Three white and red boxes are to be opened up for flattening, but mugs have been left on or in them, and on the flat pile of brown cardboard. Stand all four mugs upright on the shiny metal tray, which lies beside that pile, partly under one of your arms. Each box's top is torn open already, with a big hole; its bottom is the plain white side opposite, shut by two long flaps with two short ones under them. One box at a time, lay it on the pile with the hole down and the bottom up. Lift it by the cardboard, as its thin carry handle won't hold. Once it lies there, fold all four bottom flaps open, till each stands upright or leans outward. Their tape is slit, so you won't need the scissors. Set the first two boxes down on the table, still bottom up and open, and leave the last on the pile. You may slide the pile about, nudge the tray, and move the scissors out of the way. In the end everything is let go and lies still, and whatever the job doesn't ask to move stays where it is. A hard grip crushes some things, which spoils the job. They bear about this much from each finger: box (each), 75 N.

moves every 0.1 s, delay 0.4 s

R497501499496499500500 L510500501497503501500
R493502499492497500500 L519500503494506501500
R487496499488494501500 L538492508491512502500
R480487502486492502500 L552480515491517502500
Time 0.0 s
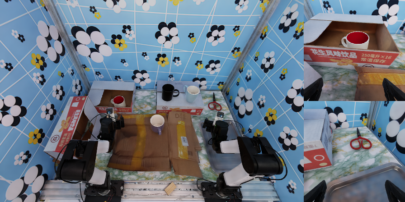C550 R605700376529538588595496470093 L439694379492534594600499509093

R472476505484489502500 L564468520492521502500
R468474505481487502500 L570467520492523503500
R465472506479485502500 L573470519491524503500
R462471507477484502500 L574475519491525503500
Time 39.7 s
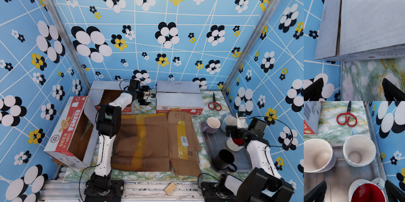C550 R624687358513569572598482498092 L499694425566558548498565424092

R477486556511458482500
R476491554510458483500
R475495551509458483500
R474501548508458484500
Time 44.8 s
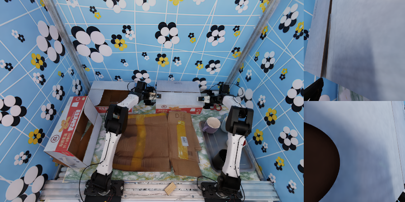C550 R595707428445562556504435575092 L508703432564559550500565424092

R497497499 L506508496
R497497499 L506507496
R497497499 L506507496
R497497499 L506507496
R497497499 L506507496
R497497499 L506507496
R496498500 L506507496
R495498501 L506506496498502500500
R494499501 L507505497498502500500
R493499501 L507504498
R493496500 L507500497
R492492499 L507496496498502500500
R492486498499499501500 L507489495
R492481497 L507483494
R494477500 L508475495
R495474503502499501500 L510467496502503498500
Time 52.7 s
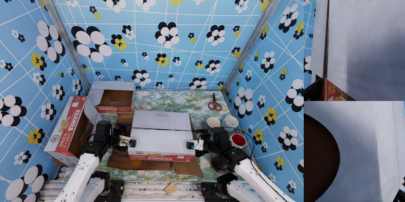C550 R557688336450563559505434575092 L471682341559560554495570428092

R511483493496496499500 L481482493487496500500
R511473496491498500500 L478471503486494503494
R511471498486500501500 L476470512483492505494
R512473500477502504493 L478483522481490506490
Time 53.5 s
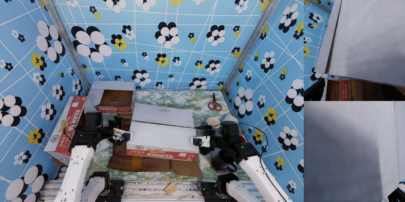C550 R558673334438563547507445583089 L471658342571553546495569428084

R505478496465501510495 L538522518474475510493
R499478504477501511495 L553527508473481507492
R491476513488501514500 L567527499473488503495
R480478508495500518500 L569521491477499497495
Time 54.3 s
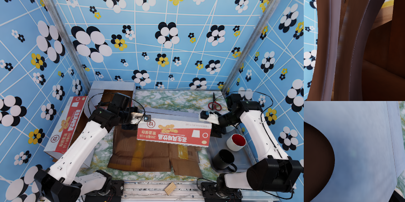C550 R575668342455588515518493598075 L486658348542581542499546411062

R452471498496499534500 L551499508494505482500
R452471498496500534500 L551499510495505481500
R452471498496500534500 L550499510495505481500
R452471498496500534500 L550499511495505481500
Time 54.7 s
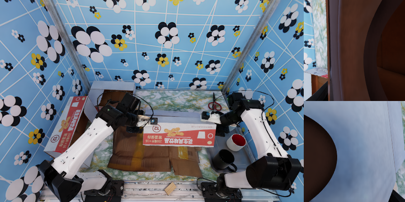C550 R578669343458590515516491598075 L489658344541584536496541409061

R451471498496500534500 L550499511495505481500
R452470498496500534500 L550499511495505481500
R452470497496500534500 L551499511496505481500
R452470497496501534500 L551499512496505481500
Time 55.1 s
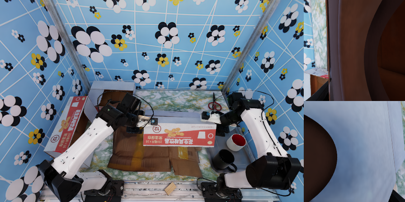C550 R577669343458590514515492599075 L489658344541584536496541409061

R452470497496501534500 L550499512496505481500
R451470497496501534500 L550499512496505481500
R500500500500500500500 L500500500500500500500
hold
L498503503
L500504511
R501501500499502501500 L502505516
R502501500499503501500 L503505516
R503501500499503501500 L503505516
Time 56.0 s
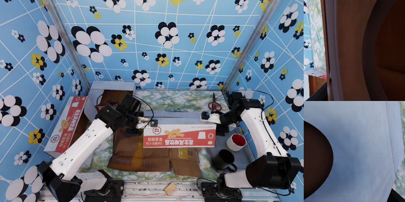C550 R577669343458589514513491599075 L488658340541585534495539408061

R502501501498503501500 L505505517
R501501501498504501500 L506505518
R499502503501504501500 L506505519504499498500
R497503505503505501500 L506506520507500498500
R494504508510506500500 L503507523514501497500
R491507512515509500500 L500510526521502496500
R490510513519510500500 L499513527525502496500
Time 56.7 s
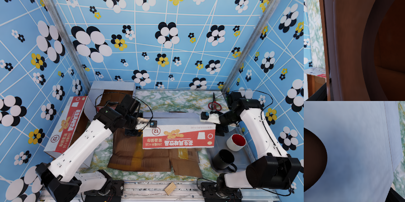C550 R576668343457589514512490599075 L488658340540585533495538408061

R489510515521510500500 L498513528527503496500
R489511519522511501500 L498513529528502496500
R488511523522511502500 L497513530528502496500
R487511526523512503500 L496513529528502497500
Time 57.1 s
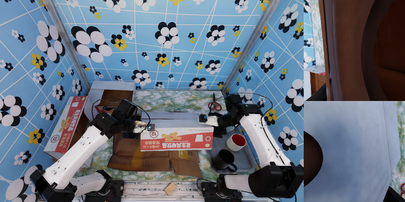C550 R573669342458588523512480597075 L485660338541582540494546411061

R487510526524512504500 L495512528528502497500
R486509529525512505500 L494513527527501497500
R486507531526512505500 L493514525526500496500
R486503531525511506500 L493514523523500496500
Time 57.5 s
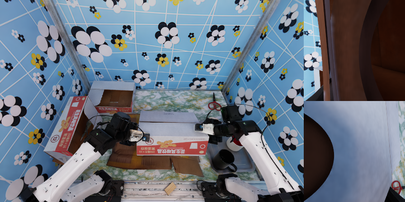C550 R569675338462583541512461591075 L481668337545571555491564424061

R487500531525511506500 L493515520520500496500
R488495530524510507500 L494515517516500497500
R489493528523509507500 L494518513513501497500
R491492526521507506500 L496518510509500497500
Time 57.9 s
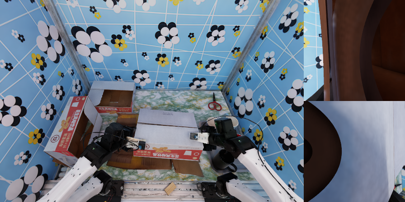C550 R564683336465577554512447584075 L477674339548556568490580441061

R492492524519505506500 L496519508507500498500
R494491523517505506500 L497519507505499498500
R495491521516504506500 L497519507503499498500
R500491517513501506500 L494521503499502499500
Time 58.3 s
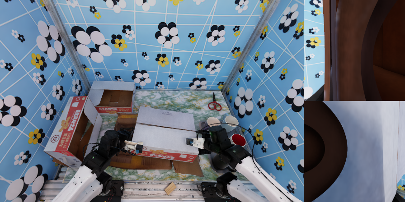C550 R562688336466570563514438577075 L474677341549544576491589455061

R504493513510499505500 L492524499495505500500
R510491513509498504500 L487524498494505501500
R515490512508498503500 L480525498494503503500
R520491512508499501500 L473526501494499505500
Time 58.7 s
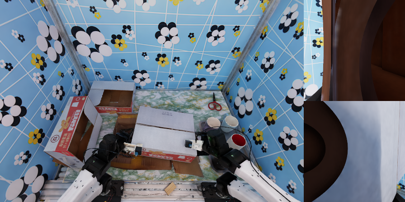C550 R561690336466566567516434574075 L474678341550537578492592461061

R525493511507501499500 L467529503493496506500
R533497513506506496500 L459531510492489507500
R539501515505511493500 L454530515491483508500
R534504513504511492500 L460530514491482508500
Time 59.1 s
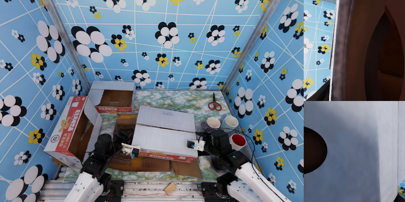C550 R562689336457562565517434574075 L474676339562532572493593465061

R528506511503510491500 L467530513491483508500
R524507509502509491500 L471529512491484508500
R525508510502510491500 L470529513491483508500
R525508510502511491500 L470529513491483508500
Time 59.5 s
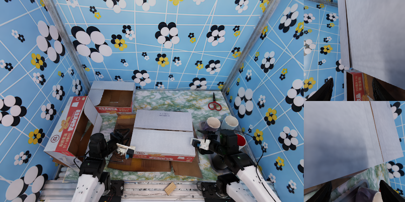C550 R566685338454557568520432570075 L469676339563530572494594466061

R526508510502511491500 L470529513491483508500
R523508509501510491500 L472528512491484507500
R520508508501509492500 L476523510493486506500
R514506506500507494500 L481518508495488505500
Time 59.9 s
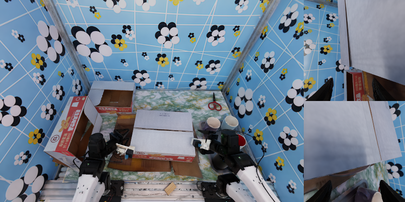C550 R566685338454556568519431570075 L469676339563531571493594466061

R511505505500506496500 L486512506497491505500
R507502504500504497500 L490508505499493504500
R504500502 L493504504500495502500
R502499501 L496501503500497501500
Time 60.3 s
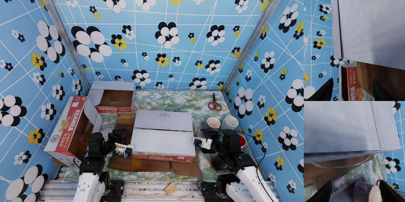C550 R570686339461558571519429568075 L464681341556538574493591459061

L499498502
R499498500 L500497501
R499498500 L500497501
R499498500 L501497501
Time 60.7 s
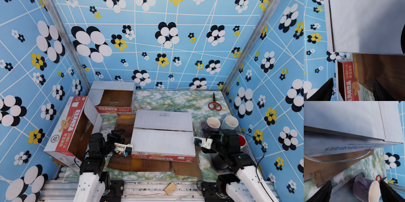C550 R572687340465559572520429568075 L462684342550541576493590457061

R499498500 L501497501
R499498500 L501497501
R499498500 L500497500
R499499500 L501497500
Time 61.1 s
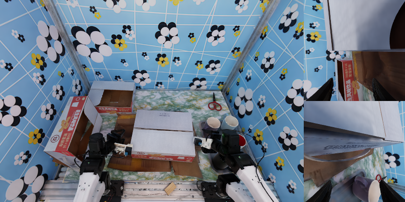C550 R572687340465559572520429568075 L461684342550541577492590457061

R499499500 L501498500
R499498500 L501498500
R499491498499499501500 L501490499499501500500
R500484496497499500500 L501483498498501500500
R499474496495498501500 L501469499495501499500
R498470496493497502500 L502461499493500499500
R493473491484495507500 L510461500486498498500
R488477486476492511500 L518466500480495497500
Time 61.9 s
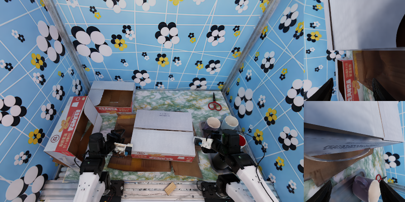C550 R573685340465559573520429568075 L461682342550541577493590457061

R484480483469490516500 L535478501471496495500
R481483480465489518500 L544486502465494494500
R480484478461489520500 L556495501460497494500
R479482476460489521500 L563499499458499493500
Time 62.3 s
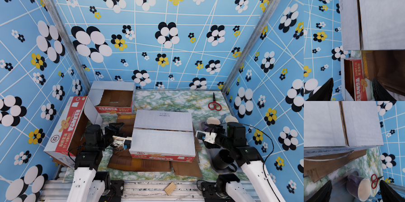C550 R572672341461563567522435573075 L465665344552544573494587452061

R481481477462490520500 L561500497460500494500
R482480478464491519500 L559499495463502494500
R487486487474493514500 L545495496475503495500
R492490495483496510500 L535492499485505496500
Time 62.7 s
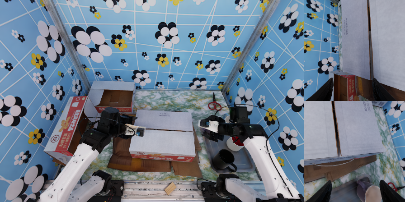C550 R569666343446574541524467591075 L486659346558563551495565424061

R494495493489498506500 L518495496491504498500
R495496491493498505500 L509496494495503499500
R495497489494498504500 L503499491496502499500
R495498490494499504500 L502499491497502499500
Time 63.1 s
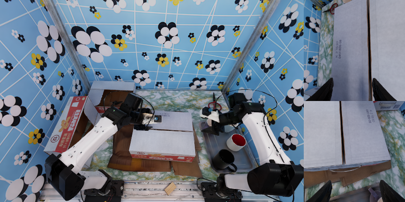C550 R567661344436574521521491597075 L502659349561572532496544410061

R495498491495499503500 L502498492498502499500
R496499492495499503500 L502498492498503499500
R496499493495499503500 L501498493498502499500
R497499495497499502500 L500498495
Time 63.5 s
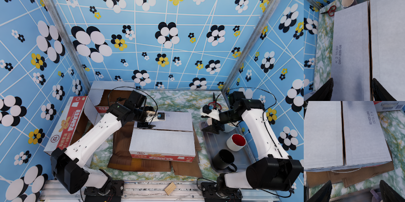C550 R567660344435573518520494598075 L505659350562573529496540408061

R498500497 L500497497
L500497499
L500497500
L500497500
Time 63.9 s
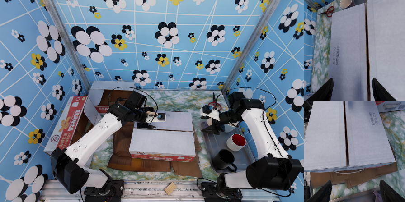C550 R566660342433572514520499598075 L505659348563573526494537407061

L500497500
L500498501
hold
hold
hold
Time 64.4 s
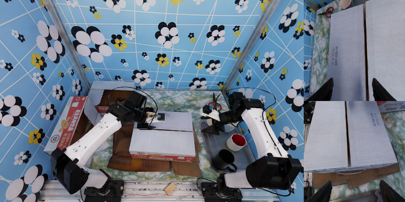C550 R566660342432572514520499598075 L505659348563573525494537407061

hold
L506507506501500500500
L511513512502500499500
L517524517
L520537520
L516544514
L510541510497499502500
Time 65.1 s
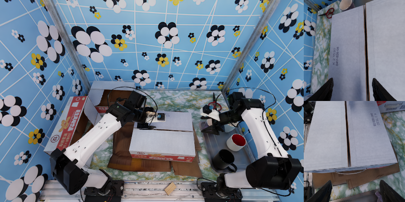C550 R566660342432572514520499598075 L506658348564572526494539408061

L504532507
L502527507
L500528505
L500530505
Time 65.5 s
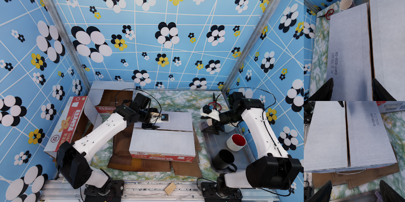C550 R566660342432572514520499598075 L511667352565572525493538408061

L499526505498499503500
L498522505497499504500
L497518505497499503500
L497515506498499503500
